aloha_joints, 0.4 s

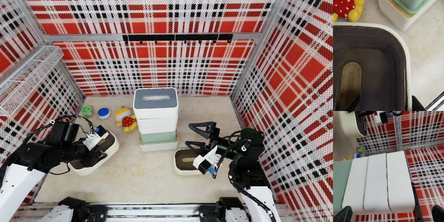R joints 0 41 36 0 -66 -85, 213 -151 334, 41 91 -3, 16 -4 99, 95. L joints -11 55 57 -64 14 26, 211 218 209, 40 -33 -86, -66 -75 -1, 49. Camera -53 -65 795, 64 0 -77, -1 -100 -1
[-0.196, 0.957, 1.002, -1.122, 0.251, 0.448, 0.52, 0.001, 0.720, 0.623, 0.008, -1.156, -1.479, 1.00]

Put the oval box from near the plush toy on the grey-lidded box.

[-0.426, 0.939, 1.154, -1.228, 0.204, 0.350, 0.08, 0.107, 0.743, 0.590, 0.121, -1.086, -1.543, 1.00]
